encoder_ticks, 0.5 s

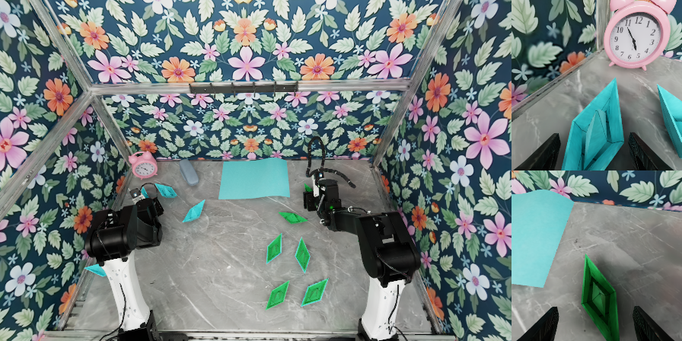R joints 11 114 60 18 2 1, 508 -216 68, 80 11 -59, 14 -99 1, 68. L joints 12 128 52 55 -21 -9, 488 475 31, 77 54 -35, 57 -82 0, 66. Camera -85 -24 910, 65 4 -76, 2 -100 -3
2175,3342,2731,2253,2075,2058,68,2188,3509,2636,2673,1811,1947,66

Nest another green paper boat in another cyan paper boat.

2166,3378,2739,2350,2058,2048,69,2188,3509,2636,2673,1811,1949,66
